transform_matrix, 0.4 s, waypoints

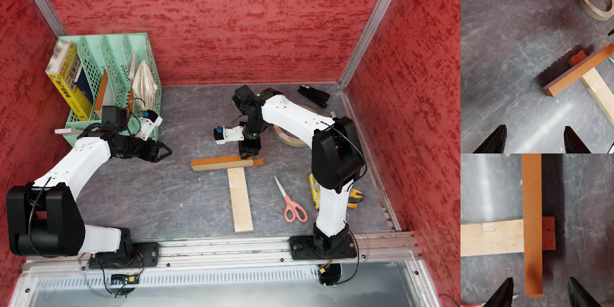R 312 -73 115, 0 21 -98, 100 -1 0, 51. L 301 194 145, 34 -58 -74, -53 -77 35, 55. Camera -164 -1 848, 53 -3 -85, -4 -100 1
right matrix: 0.005 1.000 0.003 0.312 0.978 -0.006 0.207 -0.073 0.207 0.002 -0.978 0.115; gripper: 0.051
left matrix: 0.773 -0.533 0.345 0.301 -0.271 -0.768 -0.580 0.194 0.574 0.354 -0.738 0.145; gripper: 0.055

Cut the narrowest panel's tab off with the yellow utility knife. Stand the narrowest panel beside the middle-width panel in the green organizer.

right matrix: 0.405 0.906 0.121 0.271 0.884 -0.422 0.200 -0.144 0.233 0.026 -0.972 0.145; gripper: 0.050
left matrix: 0.472 -0.865 0.167 0.301 -0.662 -0.474 -0.581 0.147 0.582 0.163 -0.797 0.125; gripper: 0.054
